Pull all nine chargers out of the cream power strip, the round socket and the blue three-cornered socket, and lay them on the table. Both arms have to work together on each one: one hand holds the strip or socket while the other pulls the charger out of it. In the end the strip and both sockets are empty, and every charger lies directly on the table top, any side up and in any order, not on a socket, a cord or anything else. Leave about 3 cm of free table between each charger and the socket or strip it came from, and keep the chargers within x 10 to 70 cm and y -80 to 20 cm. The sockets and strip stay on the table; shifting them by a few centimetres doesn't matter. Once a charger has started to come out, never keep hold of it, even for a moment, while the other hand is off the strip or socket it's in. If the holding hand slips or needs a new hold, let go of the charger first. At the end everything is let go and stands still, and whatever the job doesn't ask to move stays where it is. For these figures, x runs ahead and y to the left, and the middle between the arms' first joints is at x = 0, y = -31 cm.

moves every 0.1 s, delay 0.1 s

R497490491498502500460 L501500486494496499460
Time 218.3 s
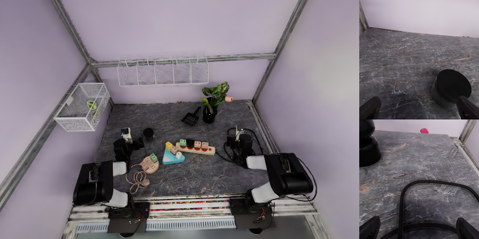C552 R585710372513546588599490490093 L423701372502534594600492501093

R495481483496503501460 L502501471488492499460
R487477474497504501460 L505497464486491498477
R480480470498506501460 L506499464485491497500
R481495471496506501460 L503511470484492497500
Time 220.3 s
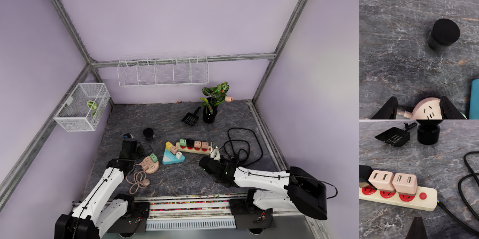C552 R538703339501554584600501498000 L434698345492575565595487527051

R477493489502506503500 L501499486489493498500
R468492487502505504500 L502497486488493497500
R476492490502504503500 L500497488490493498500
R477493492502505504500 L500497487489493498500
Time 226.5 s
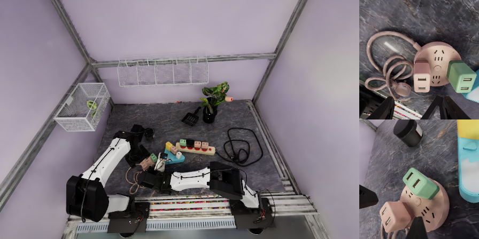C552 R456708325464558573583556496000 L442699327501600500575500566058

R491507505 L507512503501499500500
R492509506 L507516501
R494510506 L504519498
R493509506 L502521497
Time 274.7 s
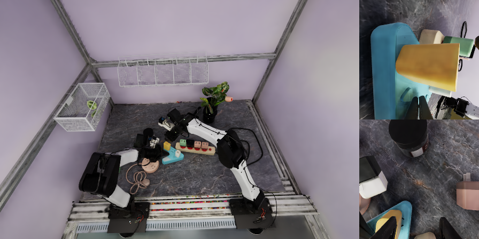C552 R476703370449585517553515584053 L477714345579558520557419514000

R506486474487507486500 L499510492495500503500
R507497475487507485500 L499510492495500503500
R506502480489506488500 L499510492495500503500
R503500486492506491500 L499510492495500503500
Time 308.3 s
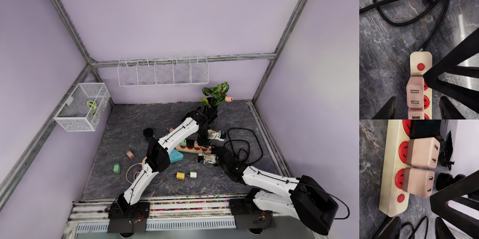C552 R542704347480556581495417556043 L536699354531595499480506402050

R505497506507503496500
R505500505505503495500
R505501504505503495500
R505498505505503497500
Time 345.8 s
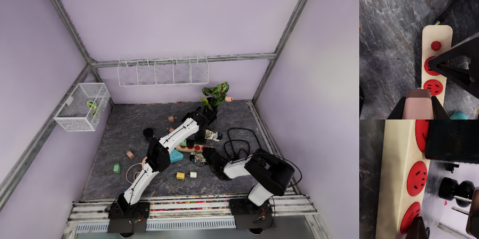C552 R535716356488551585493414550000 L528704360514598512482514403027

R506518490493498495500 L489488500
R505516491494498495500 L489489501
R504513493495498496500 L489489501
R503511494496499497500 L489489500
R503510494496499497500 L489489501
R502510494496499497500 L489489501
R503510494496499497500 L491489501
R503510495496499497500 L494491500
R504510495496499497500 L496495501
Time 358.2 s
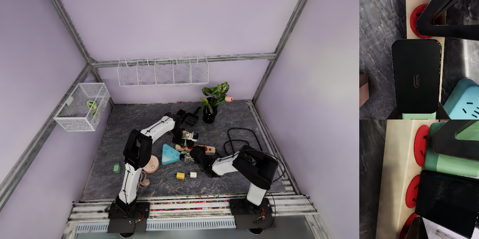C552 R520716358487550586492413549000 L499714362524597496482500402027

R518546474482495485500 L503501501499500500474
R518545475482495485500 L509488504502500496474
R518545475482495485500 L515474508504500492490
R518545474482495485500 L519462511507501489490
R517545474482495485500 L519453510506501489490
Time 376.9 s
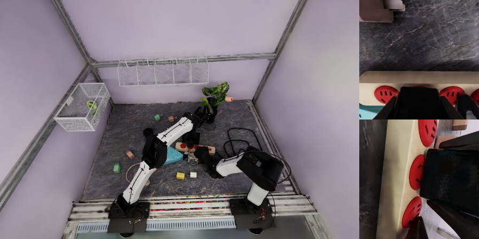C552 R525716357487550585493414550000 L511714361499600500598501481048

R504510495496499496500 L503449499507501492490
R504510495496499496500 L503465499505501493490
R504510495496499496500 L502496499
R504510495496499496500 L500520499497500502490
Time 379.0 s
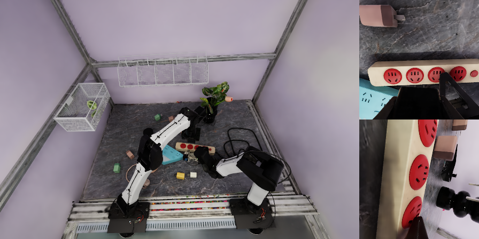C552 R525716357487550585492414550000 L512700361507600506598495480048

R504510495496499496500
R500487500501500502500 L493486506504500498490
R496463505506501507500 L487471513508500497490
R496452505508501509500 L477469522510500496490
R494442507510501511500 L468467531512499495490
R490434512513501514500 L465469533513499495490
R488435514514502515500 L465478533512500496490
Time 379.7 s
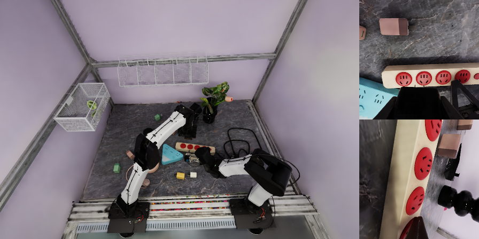C552 R527714354487555583489416554000 L506697366508599511598494480048

R487439516514502514500 L467487532511501497490
R486442517514502514500 L468492531510502497490
R485443518515502514500 L477490524509502497490
R485444518515502515500 L476488525509502497490
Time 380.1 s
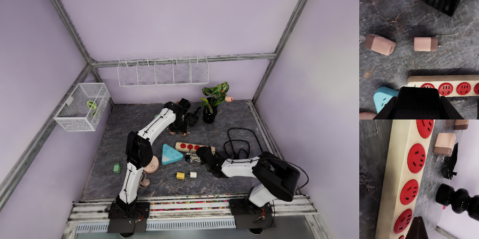C552 R528711353487556582489417555000 L494697375508598515598495482048

R485445518516502515500 L475487526510503497490
R486446518516503515500 L470489529510502497490
R485446518516503515500 L475488523509501497490
R490445514515503514500 L475489524509501497490
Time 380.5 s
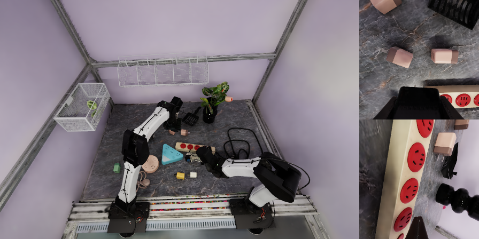C552 R528711353487556582488417555000 L485699382508598519598496481048

R495443509514503513500 L475490524510503497490
R500443505514503512500 L471491528510503496490
R499448506513504511500 L476488523510502496490
R504457499511504508500 L475486526511502496490
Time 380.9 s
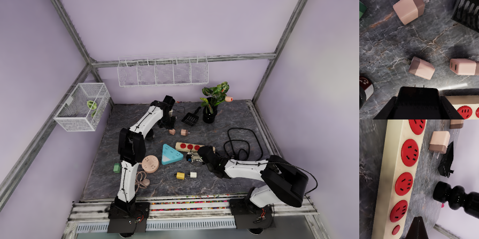C552 R530707352487555582489417554000 L476702388508597522598497481048

R507461493510504506500 L475487526511502496490
R511460490510504506500 L473486528512503496490
R515458486510505506500 L469487530513502496490
R518459483510505506500 L468489531513502496490
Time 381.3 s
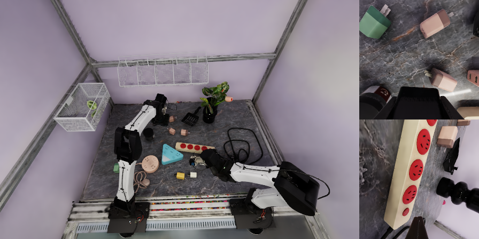C552 R535706345489559580484419557000 L466702395508596528598497481048

R517461485510505506500 L475489527512502496490
R517461483510505508500 L476489529514503496490
R517459481511505510500 L476492530514503496490
R511461487511505511500 L482493524512503497490
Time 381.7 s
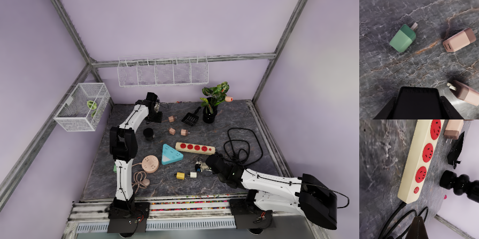C552 R542704336490560579481421558000 L455703403509593535598497481048

R501467500511505511500 L480492526513502497490
R491474511510505511500 L479496527514503497490
R487474514510504511500 L478499528515503497490
R486469514512504513500 L475499529516502497490
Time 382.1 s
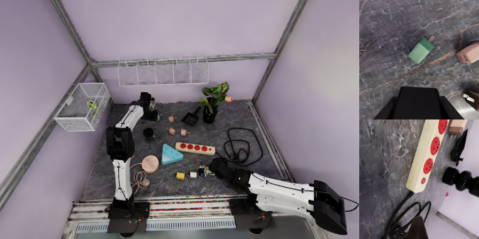C552 R545704331492562578480422559000 L448703408510590542598498481048

R486464515513504515500 L477498529517502497490
R486463515514504516500 L481497529517502497490
R486463515514504515500 L484496527517503497490
R486463515514504515500 L485496526517503497490
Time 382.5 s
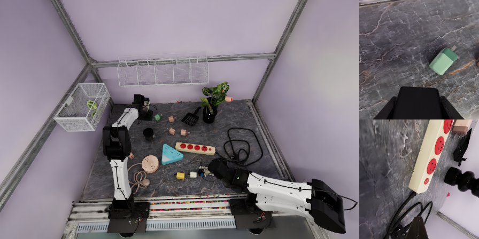C552 R545704331492562578480422560000 L439706414510586550598499481048

R486465514512503515500 L486497524517503497490
R487469512510502513500 L486498523517502497490
R488476510508501511500 L488497522517502497490
R490482507506501508500 L489497521517502497490
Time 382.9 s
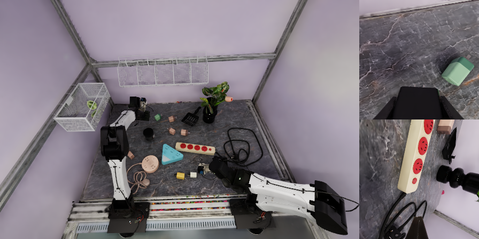C552 R544699333490555583487417554000 L433708418511580559598500481048

R493489505503500505500 L491496520517502497490
R496494502 L491497519517502497490
R498498501 L491498519517502497490
L491499518516503498490
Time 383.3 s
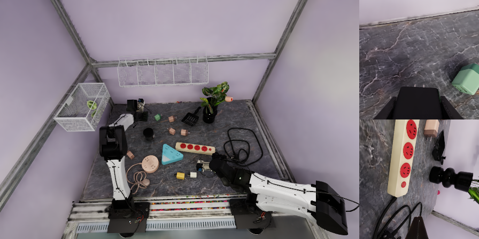C552 R541695335488551585492414550000 L430710421512574566598500482048

R500502499 L492500517516502498490
R500502499 L492501516516502498490
R500502499 L494501514515502498490
R500502499 L494502514515502498490
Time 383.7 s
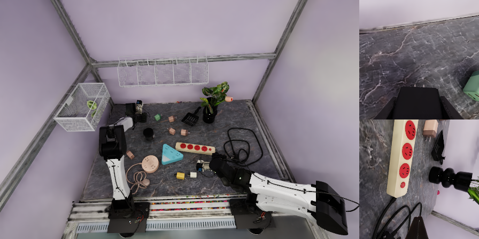C552 R541695335487551585492414550000 L427714423513568572598501482048

R499503498 L495503511514502498490
R499502499 L497503509513502498490
R500502499 L498500507511502499490
R501502499 L499498507509502499490
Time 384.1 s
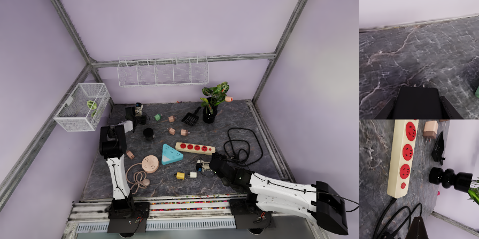C552 R541695335487551585492414550000 L425719424513564576598501482048

R501502499 L500496506508502499490
L500498505507502499490
L500501502505502499490
L500504501504502499490
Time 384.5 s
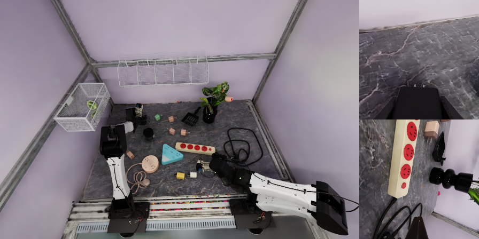C552 R541695335487551585492414551000 L425720425513562577598501482048

L500503501504502499490
L500502501504502499490
L499502500504502499490
L499502500503502499490
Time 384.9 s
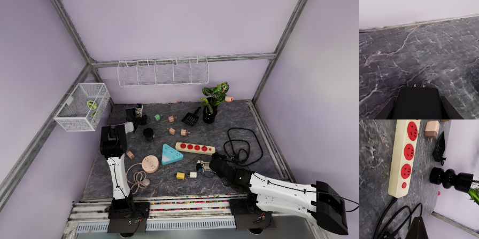C552 R541695335487552585492414551000 L425720425513562577598501482048

L500502500503502499490
hold
hold
hold
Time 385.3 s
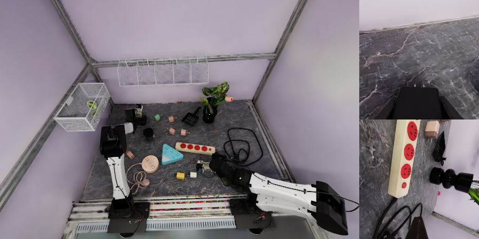C552 R541695335487552585492414551000 L425720425515560579598501480048

hold
hold
hold
R500501500500500500540 L500497500500500500527
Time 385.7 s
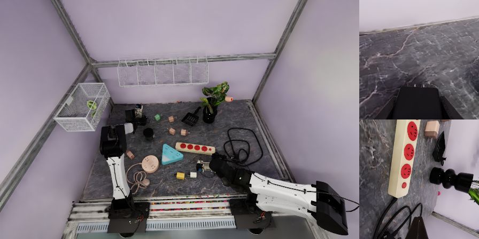C552 R541695335487552585492414551000 L425720426515559579598501480048

R500500500500500500540 L500493500500500500527
R500500500500500500536 L500478499501499500524
R500500500500500500511 L500463499
R500500500500500500506 L500461499
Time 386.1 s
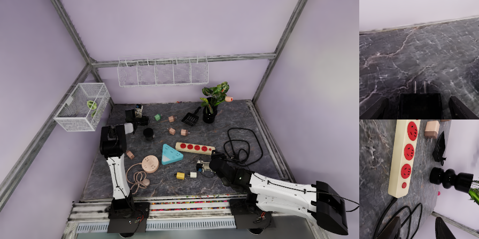C552 R541695335487552585492414551046 L425721425515560579598501480073

L500445497503500500500
L500431496505500500500
L500433496506500500500
L500435490506500500500
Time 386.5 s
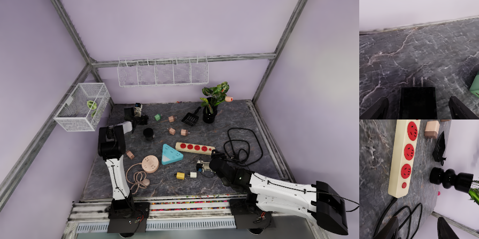C552 R541695335487552585492414551049 L426714423516562577598500480073

L500445485505499500500
L500455480
L500460481
L500466486
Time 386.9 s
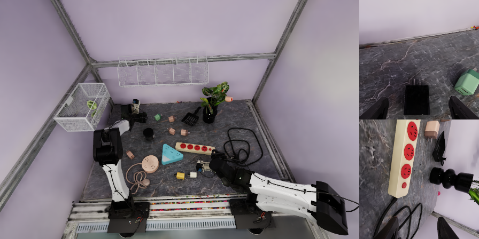C552 R541695335487552585492414551049 L426703419516559579598501480073

L499470487
L499474486501499500500
L499475486
L499473488
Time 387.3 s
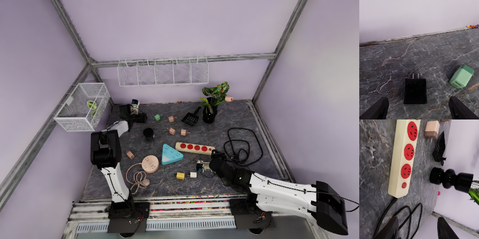C552 R541695335487552585492414551049 L426701415516560578598501480073

L500473489
L499474489502500500500
L499474489
L499475491
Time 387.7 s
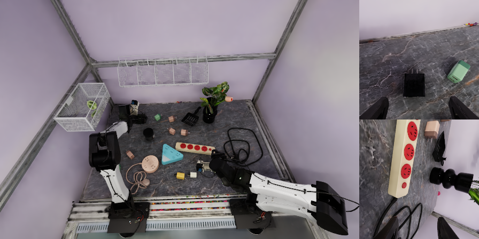C552 R541695335487552585492414551049 L426700413516561577598500480073

L500476493
L501476496503500500500
L501477497503500500500
L500477497503500500500
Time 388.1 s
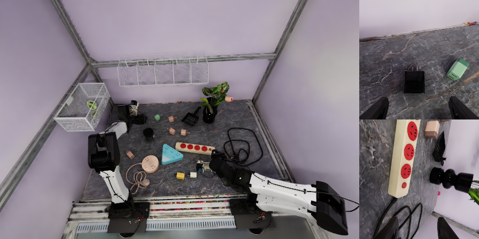C552 R541695335487552585492414551049 L426699411516562577598500480073

L500478498504500500500
L500485500
L500495500
L500502500
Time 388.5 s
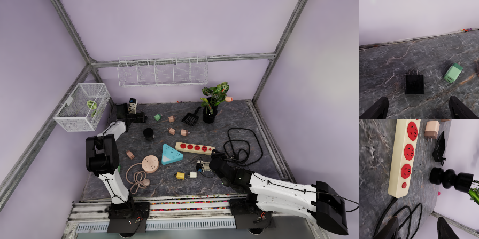C552 R541695335487552585492414551049 L426693411516559579598501480073

L500503500
L499503500
L499503500
L500503500
L500503500
L500503500
L500503500
L500503500
L500503500
L500503500
L500502500
L500502501
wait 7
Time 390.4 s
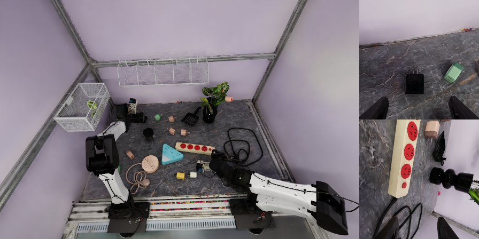C552 R541695335487552585492414551049 L426693410516559579598501480073

done
